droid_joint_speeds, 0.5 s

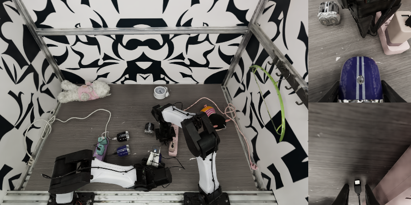R joints 31 117 80 -62 -3 21, 289 -130 14, -15 -3 -99, 15 -99 1, 26. L joints -80 111 62 -15 -43 -55, 171 -74 41, 71 -20 -67, -27 -96 -1, 57. Camera -132 -67 891, 63 0 -78, 0 -100 0

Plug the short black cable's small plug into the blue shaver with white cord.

[0.01, 0.02, -0.03, 0.04, 0.00, -0.01, 1.00, 0.26, -0.25, 0.10, -0.50, 0.45, -0.10, 0.84]
